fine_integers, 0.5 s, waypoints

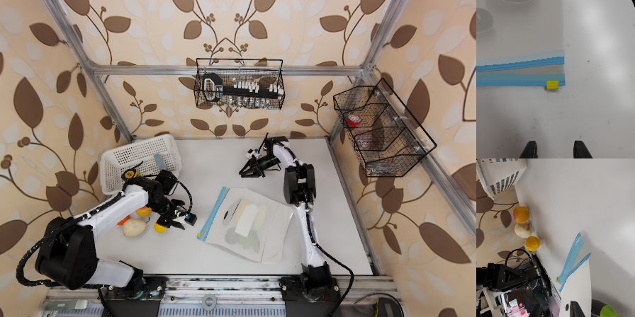R 440 -72 85, -25 88 -41, -7 -44 -89, 19. L 200 154 101, -14 -40 -90, -92 40 -4, 25. Camera -114 -57 882, 63 1 -78, 0 -100 -1
44041,-7165,8527,-20069,-844,2965,1934,19969,15377,10099,15090,-23228,3850,2513

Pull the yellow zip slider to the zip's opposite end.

44202,-7294,9099,-19987,-901,2790,1964,20510,15077,10885,15045,-23322,4296,2477
